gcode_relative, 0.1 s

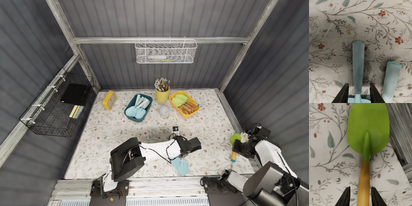R 169 -443 53, 20 -11 -97, -53 -85 -2, 35. L 209 -65 56, 48 0 -88, 1 -100 0, 35. Camera -49 60 799, 63 -1 -78, -2 -100 -1

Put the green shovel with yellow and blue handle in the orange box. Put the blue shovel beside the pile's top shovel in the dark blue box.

T1 G91 G1 X0.7 Y-0.1 Z-2.3 A0.1 B0.0 C0.0 S34.6
T2 G91 G1 X-0.3 Y0.0 Z-2.2 A0.1 B-0.1 C-0.3 S35.8
